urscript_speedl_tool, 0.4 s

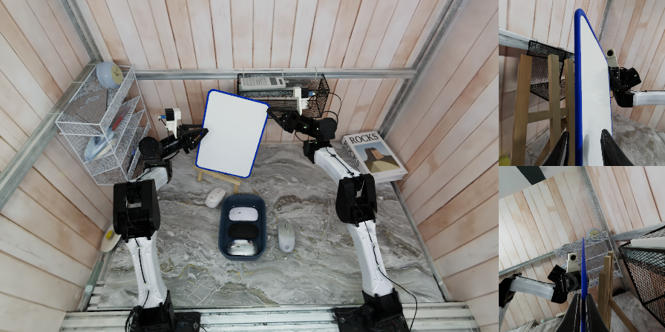R 70 527 671, -92 -36 14, 0 38 92, 4. L -161 584 642, 89 -20 42, 37 -25 -89, 30. Camera 881, 0 77 63, 100 0 0

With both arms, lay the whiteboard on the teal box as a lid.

speedl(in_tool([0.000, 0.000, 0.000, 0.00, 0.00, 0.00]), a=5) # right
rq_move(255) # right
speedl(in_tool([0.000, 0.000, 0.000, 0.00, 0.00, 0.00]), a=5) # left
rq_move(211) # left
